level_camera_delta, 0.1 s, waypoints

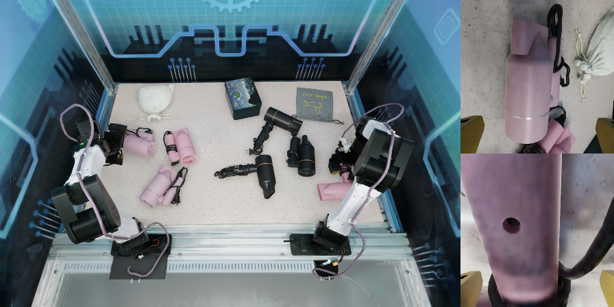R 451 922 444, 0 98 -19, 100 0 3, 89. L -404 824 518, 5 78 63, 19 -62 76, 89. Camera 943, 0 87 50, 100 0 0

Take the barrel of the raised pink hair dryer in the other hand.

R499500500500500500420 L500501499500500500501
